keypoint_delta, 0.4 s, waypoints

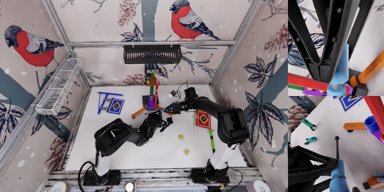R 143 719 489, -91 40 3, 29 61 74, 33. L 99 739 484, 43 16 89, 36 88 -33, 16. Camera 876, -1 76 65, 100 1 0

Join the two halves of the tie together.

R503501504518545486481454519 L500500500495486505506514495
